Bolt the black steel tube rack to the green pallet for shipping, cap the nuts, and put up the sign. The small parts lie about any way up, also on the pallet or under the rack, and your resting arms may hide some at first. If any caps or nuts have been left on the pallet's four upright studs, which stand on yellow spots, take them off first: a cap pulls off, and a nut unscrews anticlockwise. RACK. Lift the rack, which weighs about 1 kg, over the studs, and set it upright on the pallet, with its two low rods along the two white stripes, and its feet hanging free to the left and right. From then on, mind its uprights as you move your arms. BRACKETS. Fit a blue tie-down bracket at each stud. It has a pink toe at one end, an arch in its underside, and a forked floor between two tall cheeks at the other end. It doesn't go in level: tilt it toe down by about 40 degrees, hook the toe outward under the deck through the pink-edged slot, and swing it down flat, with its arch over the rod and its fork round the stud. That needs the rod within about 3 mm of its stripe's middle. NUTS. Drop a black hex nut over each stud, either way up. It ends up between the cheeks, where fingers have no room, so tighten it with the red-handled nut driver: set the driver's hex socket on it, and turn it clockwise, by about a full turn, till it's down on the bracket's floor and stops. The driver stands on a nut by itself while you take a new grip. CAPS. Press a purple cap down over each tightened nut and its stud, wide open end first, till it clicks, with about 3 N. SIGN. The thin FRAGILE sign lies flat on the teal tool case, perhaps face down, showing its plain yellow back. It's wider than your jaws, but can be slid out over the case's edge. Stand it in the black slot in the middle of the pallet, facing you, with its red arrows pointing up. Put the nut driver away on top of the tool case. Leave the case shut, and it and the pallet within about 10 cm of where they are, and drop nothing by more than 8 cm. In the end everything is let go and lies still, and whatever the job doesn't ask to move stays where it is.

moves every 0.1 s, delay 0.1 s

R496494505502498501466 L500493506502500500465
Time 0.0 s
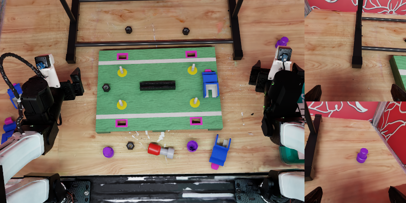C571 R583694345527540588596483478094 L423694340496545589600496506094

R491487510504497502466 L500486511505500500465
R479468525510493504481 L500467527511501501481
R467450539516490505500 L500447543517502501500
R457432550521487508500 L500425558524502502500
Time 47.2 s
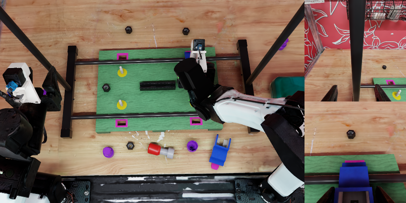C571 R523702349499559581600502499058 L427653322498515599600500502049

R508472467496500495500
R512472458492501495500
R516478451487501495500
R523492432474502498508
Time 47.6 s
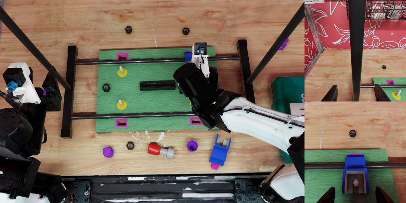C571 R523693340498561579600502500058 L427653322498515599600500502049

R528501418464502502508
R530502408457505505500
R531501405454508507500
R532500401451514506500
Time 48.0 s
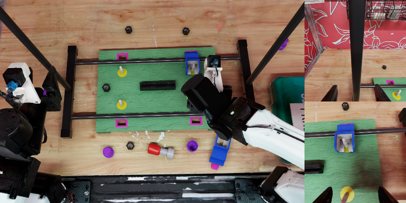C571 R530689318496582557600507495065 L427653322498515599600500502049

R534499396448517504500
R529500409454518502500
R523500423461517501500
R517510444471514499500
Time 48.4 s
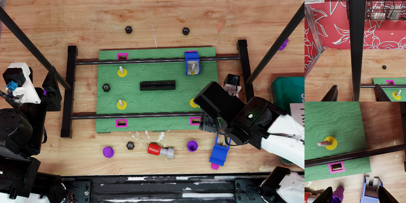C571 R537689295498598521597507476065 L427653322498515599600500502049

R512517460480510499500
R510522472486506498500
R510526479490502497500
R505516487493500498500
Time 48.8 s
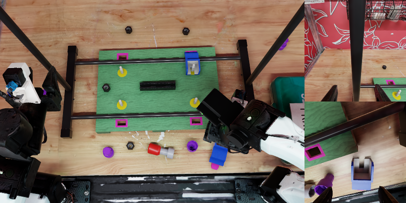C571 R540695288500600508595502467065 L427653322498515599600500502049

R502507491495500499500
R501501493496500500500
R502499492496499500500
R504499491496499499500
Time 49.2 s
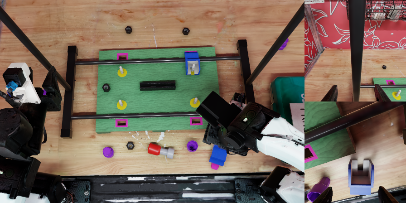C571 R540698288500600507594502467065 L427653322498515599600500502049

R505499490495499499500
R505499491496499498500
R505499492496499498500
R504499494
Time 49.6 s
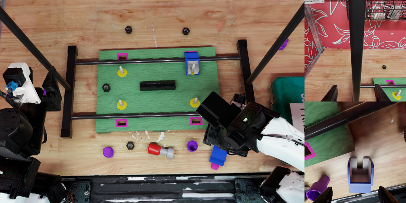C571 R540698286501600504594501467065 L427653322498515599600500502049

R502499497
hold
hold
R499499501
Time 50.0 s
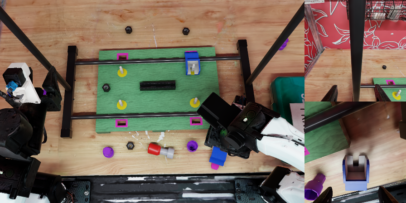C571 R541698285502600502594499467065 L427653322498515599600500502049

R499499502
R499499502
R499499502
R499499501
R499499501
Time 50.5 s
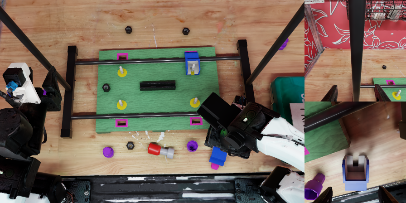C571 R541698285502600502594499467065 L427653322498515599600500502049

R499499501
R499499501
R499499501
R499499501
R499499501
R499499501
hold
R497507503502500501500
R496514504502500502500
R497522503
R500530501
R503530499499501499500
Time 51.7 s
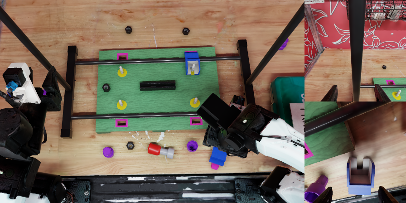C571 R540701286499600504595502468065 L427653322498515599600500502049

R504527498498501498500
R503519499
R502513499
R503509499499501499465
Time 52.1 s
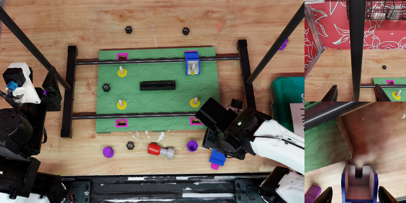C571 R540706286500600504595502467065 L427653322498515599600500502049

R504508498499501498465
R505508497499501498481
R505509497498501498489
R505509497498500498489
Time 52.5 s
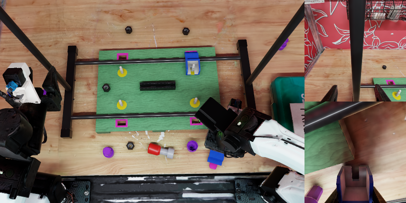C571 R540706286499600504595502467042 L427653322498515599600500502049

R505509497499500498489
R505508497
R505508496
R509500494497501496490
R512491491496501495490
R509476500502498495490
R506462509509496495490
R493451530527490496490
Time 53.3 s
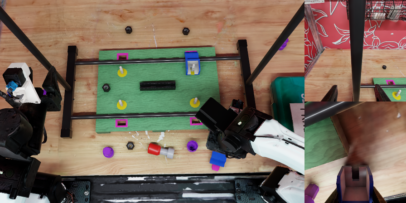C571 R541702286502600504595499468042 L427653322498515599600500502049

R484449544541483496490
R477448551551482494490
R472445558558484495490
R467442557561490497490
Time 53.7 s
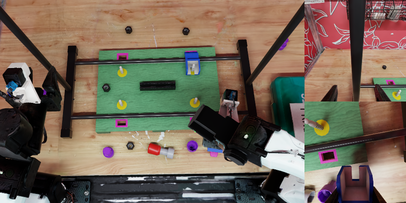C571 R535692293501593537599504487042 L427653322498515599600500502049

R466439554563495499490
R473454541554500500490
R479466532545503500490
R488487522530504499490
